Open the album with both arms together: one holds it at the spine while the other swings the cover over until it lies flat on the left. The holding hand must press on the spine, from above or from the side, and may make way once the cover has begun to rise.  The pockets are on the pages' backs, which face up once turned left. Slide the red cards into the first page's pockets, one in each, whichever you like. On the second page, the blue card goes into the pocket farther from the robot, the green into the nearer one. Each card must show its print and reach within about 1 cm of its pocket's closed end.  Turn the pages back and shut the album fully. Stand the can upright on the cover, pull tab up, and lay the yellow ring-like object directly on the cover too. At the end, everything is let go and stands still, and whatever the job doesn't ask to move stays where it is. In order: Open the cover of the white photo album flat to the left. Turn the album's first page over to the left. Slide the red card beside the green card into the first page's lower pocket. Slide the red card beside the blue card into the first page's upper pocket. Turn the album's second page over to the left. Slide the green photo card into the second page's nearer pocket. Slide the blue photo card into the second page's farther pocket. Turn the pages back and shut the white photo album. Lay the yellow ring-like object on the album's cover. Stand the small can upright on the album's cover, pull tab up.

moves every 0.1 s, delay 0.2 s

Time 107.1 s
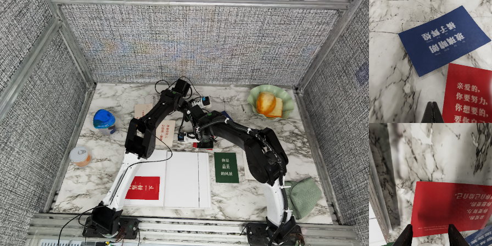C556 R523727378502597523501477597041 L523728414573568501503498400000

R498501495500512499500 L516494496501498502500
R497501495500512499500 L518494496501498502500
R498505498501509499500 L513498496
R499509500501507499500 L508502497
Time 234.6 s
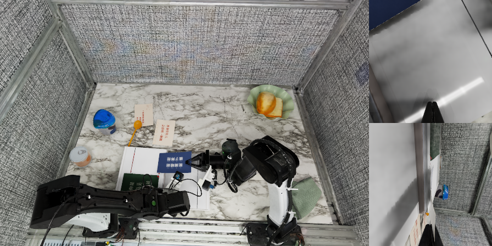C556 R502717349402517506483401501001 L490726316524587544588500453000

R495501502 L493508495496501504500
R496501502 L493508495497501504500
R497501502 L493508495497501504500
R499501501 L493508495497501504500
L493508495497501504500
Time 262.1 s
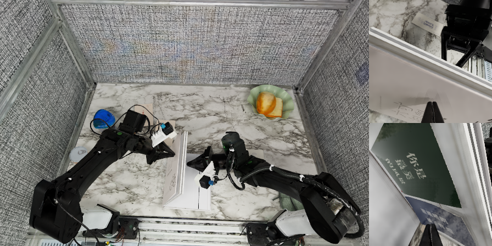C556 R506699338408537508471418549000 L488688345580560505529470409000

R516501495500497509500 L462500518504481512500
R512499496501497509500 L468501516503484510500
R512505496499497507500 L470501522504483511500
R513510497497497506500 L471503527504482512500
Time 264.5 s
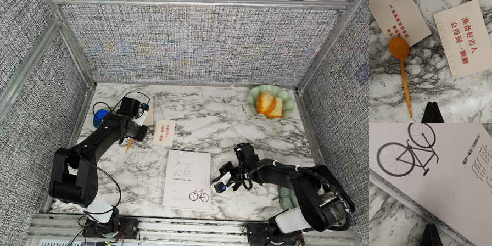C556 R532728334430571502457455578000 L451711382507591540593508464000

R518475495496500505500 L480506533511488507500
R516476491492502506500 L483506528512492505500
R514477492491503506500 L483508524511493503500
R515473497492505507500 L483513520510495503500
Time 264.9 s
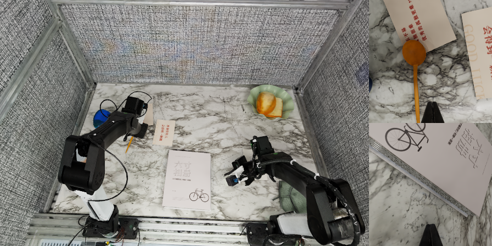C556 R543720336431573506462457582000 L447718389496591541595516473000

R507477499496502507500 L486511517508496503500
R504480497497501507500 L490503517509497503500
R503482498497501507500 L494495518509497503500
R504481501498503507500 L494493517509498503500
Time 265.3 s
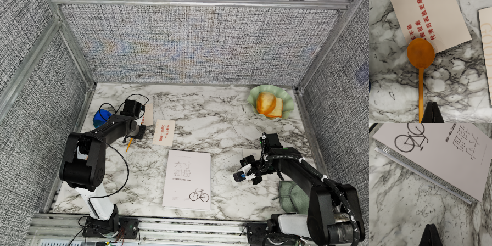C556 R549716335432573503468466589000 L444723390495591542596517477000

R503482503500502507500 L494494515508498503500
R501483502500501507500 L494494515507497503500
R501484503501501507500 L494495513506498503500
R500484504501501507500 L495497510505498502500
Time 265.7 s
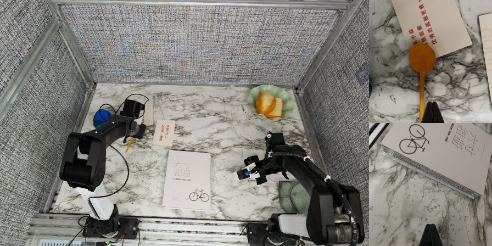C556 R553713333431573501473473592000 L444722392494589545596518478000

R501485504501502507500 L497497507504499501500
R499486505502501507500 L498498504
R497488505503500507500
R494490505504499506500
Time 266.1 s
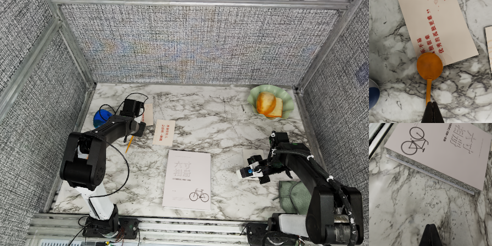C556 R555711333431573501476476594000 L443721394492587549596520480000

R494491506505499506500 L501501498
R494491507505499506500 L501501498
R494491507505499506500
R495492507505499506500
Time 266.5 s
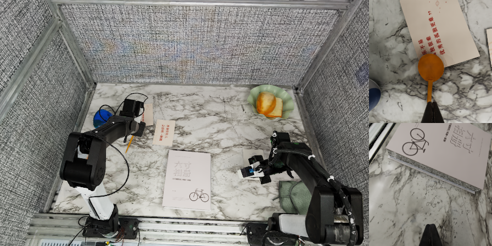C556 R555711333431572500476477594000 L443722395492586550596520480000

R496494506504499504500
R498496505503500503500
R499498504
R500500502
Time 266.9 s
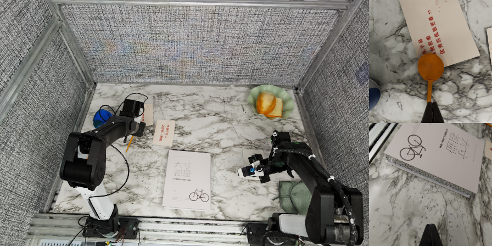C556 R554709333428569502477473593000 L443722395492587549596520480000

hold
hold
hold
hold
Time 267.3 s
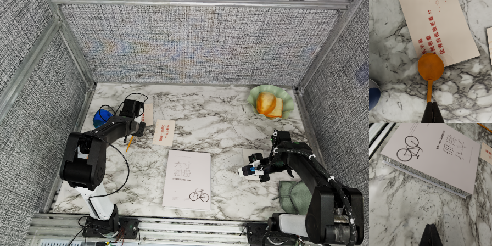C556 R553708334427568503477471593000 L443722395492587549596520480000

hold
L496507502499498500528
L493513503499496500528
L493515504499496500519
L493516504500496500500
L495514505502497500500
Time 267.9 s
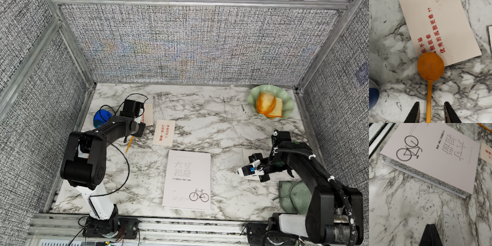C556 R553708335427568503477471593000 L442723394491587548596520480026

L496510505502497500500
L496509506502497500500
L496508506502497500500
L496509505502497500500
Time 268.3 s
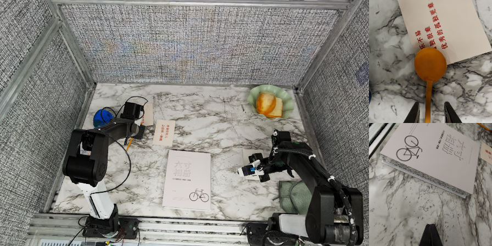C556 R553708335427568503477471593000 L441728394491588547596520481027

L496509504502497500500
L497508504502497500500
L497507505502497500500
L497506505502497500500
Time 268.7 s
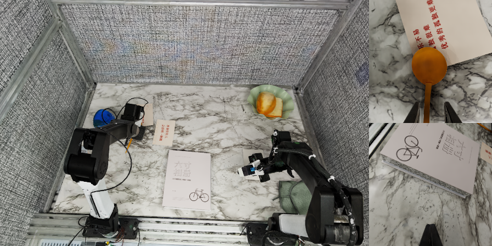C556 R553708334427568503477471593000 L441730394491588547596520481027

L497505504502497500500
L496504503
L496503504
L497502504
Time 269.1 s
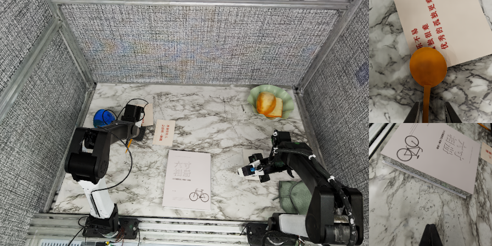C556 R553708334427568503477471593000 L441731395491587548596520481027

L497502504
L496502503
L497502503
L497500502
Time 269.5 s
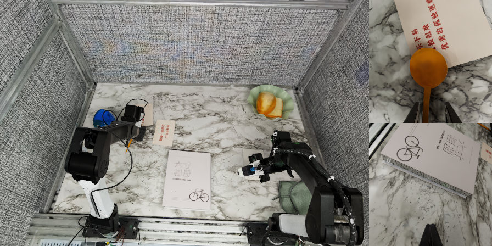C556 R553708334427568503477471593000 L441732395491587548596520482027

L499499502
hold
L500500501500500500495
L500500501500501500495
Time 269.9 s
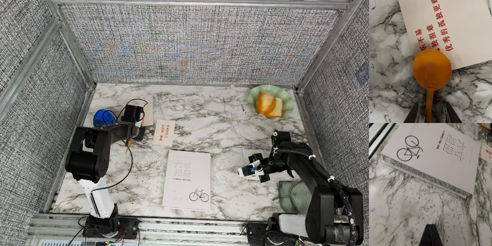C556 R553708334427568503477471593000 L441732395490587549596521484027

L500500500500501500492
L500499501500501500492
L501499500500501500492
L501499500500501500492
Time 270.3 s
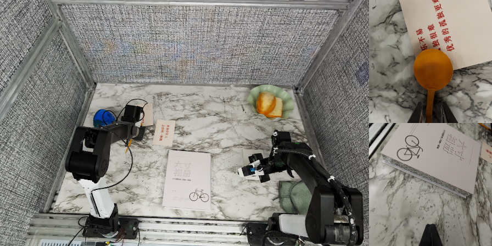C556 R553709334427568503477471593000 L440732395490587549597521484019

L501499500500501500494
L501499500500501500495
L501499500500501500495
L501499500500501500495
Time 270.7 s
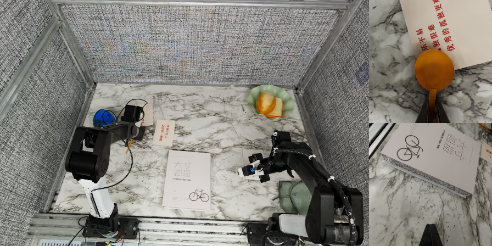C556 R554709334427568503477471593000 L440732396490587549597521484008

L501499500500501500495
L501499500500501500495
L501499500500500500495
L501499500500500499506
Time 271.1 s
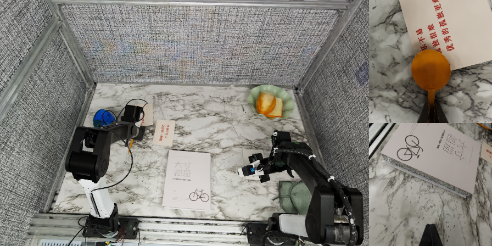C556 R554709334427568503477471593000 L440732396490587549596521484006

hold
hold
hold
L507476498500499500500
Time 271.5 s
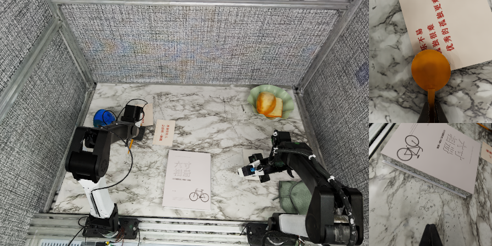C556 R554709334427568503477471593000 L440732396490587549596521483006

L513453497500498500500
L522434491501496500500
L529424487502495500500
L529444475500494500500
L525469465497493501500
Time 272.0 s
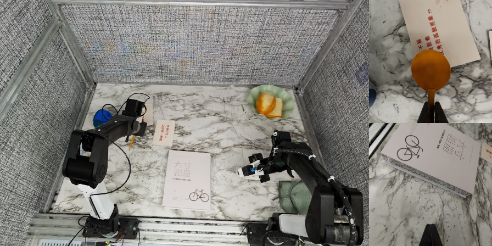C556 R554709334427568503477471593000 L445719395491586550597520483006

L522486459495492502500
L513493469496492502500
L513494469497492502500
L515494468499492502500
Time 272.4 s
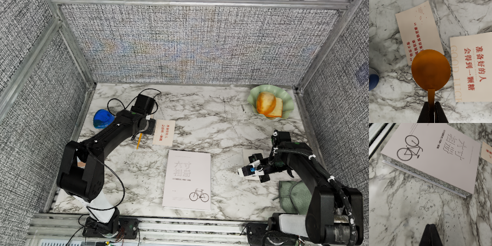C556 R554709334427568503477471593000 L458707386491586550597519484006

L520493464499492502500
L516494470500493502500
L513496471500492502500
L513498469500492503500
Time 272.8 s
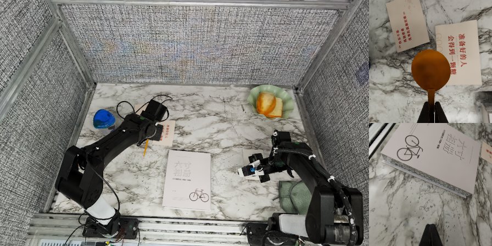C556 R554709334427568503477471593000 L465705379490587548597519486006

L518498465500492503500
L514498470501493502500
L512499471501492502500
L512499470501492502500
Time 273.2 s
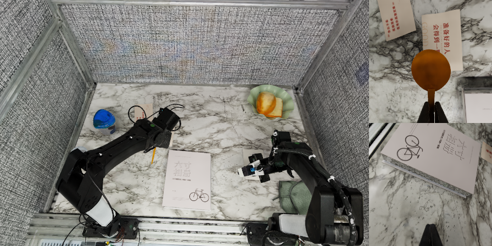C556 R554709334427568503477471593000 L473705370489587547597519487006

L516500467501492503500
L512499473502493503500
L511500474502492503500
L513501475502491503500
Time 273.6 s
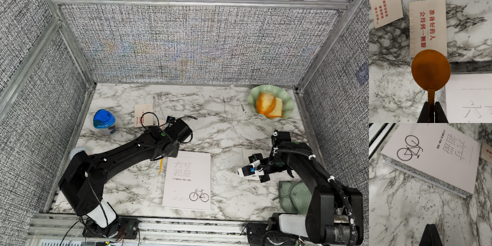C556 R554709334427568503477471593000 L481705360488588547598519489006

L519502471502492503500
L516502478502493503500
L512509480502492503500
L510515482503492504500
